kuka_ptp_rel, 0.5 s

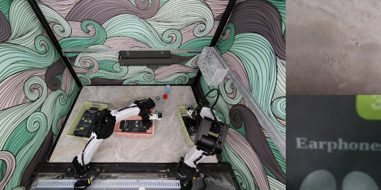R joints -25 97 61 -52 -7 -32, 279 -412 50, 11 9 -99, 14 -99 -7, 78. L joints -48 138 114 -52 13 38, 318 -112 22, -1 -33 -94, -100 -3 2, 58. Camera -133 -66 883, 65 1 -76, 0 -100 -1

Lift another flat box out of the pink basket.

R: GRIP(77.7)
L: PTP_REL {A1 -0.02, A2 0.32, A3 -0.39, A4 0.75, A5 -0.02, A6 -0.17}
L: GRIP(71.0)
